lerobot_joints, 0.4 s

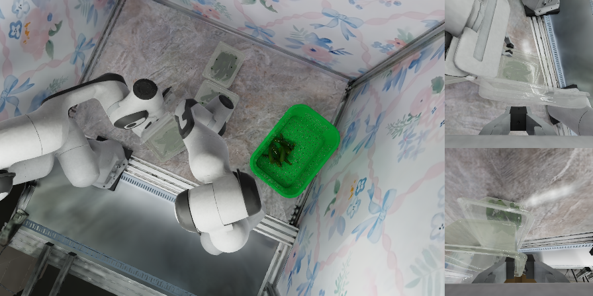R joints 64 7 -25 -150 54 120 62, 209 -10 130, -62 35 -70, -40 -91 -10, 13. L joints -40 -33 3 -163 -3 121 114, 233 117 255, -17 3 -98, -95 24 18, 0. Camera 172 -194 1425, 5 3 -100, 41 -91 -1
{"right_j1.pos": 63.7, "right_j2.pos": 7.1, "right_j3.pos": -24.7, "right_j4.pos": -149.8, "right_j5.pos": 53.7, "right_j6.pos": 120.3, "right_j7.pos": 61.6, "right_grip.pos": 16, "left_j1.pos": -39.7, "left_j2.pos": -33.0, "left_j3.pos": 3.5, "left_j4.pos": -163.0, "left_j5.pos": -3.3, "left_j6.pos": 120.9, "left_j7.pos": 114.0, "left_grip.pos": 0}

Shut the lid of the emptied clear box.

{"right_j1.pos": 64.1, "right_j2.pos": 6.6, "right_j3.pos": -25.4, "right_j4.pos": -150.4, "right_j5.pos": 53.6, "right_j6.pos": 120.7, "right_j7.pos": 62.0, "right_grip.pos": 0, "left_j1.pos": -39.7, "left_j2.pos": -33.0, "left_j3.pos": 3.5, "left_j4.pos": -163.0, "left_j5.pos": -3.3, "left_j6.pos": 120.9, "left_j7.pos": 114.1, "left_grip.pos": 0}
